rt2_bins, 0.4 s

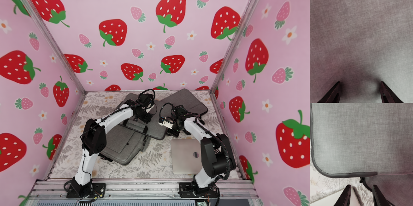R 319 -170 71, 18 38 -91, 91 -40 2, 36. L 421 -12 80, 29 -21 -93, -61 -80 -1, 60. Camera -92 -88 879, 63 1 -78, 0 -100 -2

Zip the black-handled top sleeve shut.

0 132 133 122 128 129 132 157 128 128 128 128 127 128 88
